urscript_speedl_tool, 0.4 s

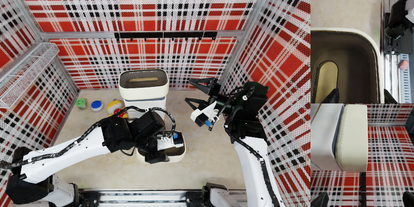R 128 358 352, -87 0 50, -1 -100 -1, 95. L 39 533 192, 60 80 0, 3 -3 -100, 50. Camera 795, 0 77 64, 100 1 0

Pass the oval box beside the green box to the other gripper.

speedl(in_tool([0.060, -0.053, -0.050, 0.00, -0.01, 0.03]), a=5) # right
rq_move(1) # right
speedl(in_tool([0.030, -0.013, -0.109, -0.01, -0.01, 0.01]), a=5) # left
rq_move(236) # left
